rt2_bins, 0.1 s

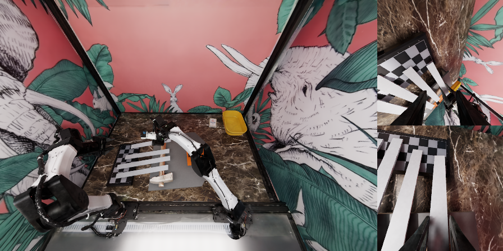R 373 176 101, 3 61 -79, 98 12 13, 30. L 306 394 177, 61 -36 -71, 73 -9 68, 49. Camera -43 -67 796, 64 1 -77, 3 -100 1

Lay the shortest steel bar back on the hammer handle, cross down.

0 128 129 126 128 128 128 255 128 128 128 128 128 128 114
